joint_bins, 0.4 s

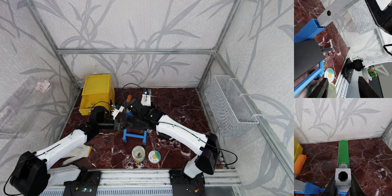R joints 55 89 84 -40 55 37, 339 -75 308, 90 -15 -42, -15 -99 3, 22. L joints -27 71 42 2 52 -37, 235 32 228, 11 -95 -29, -48 -30 82, 49. Camera -119 -61 903, 63 -1 -77, -1 -100 1

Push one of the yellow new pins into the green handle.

127 128 126 128 128 129 33 128 128 128 128 128 128 132
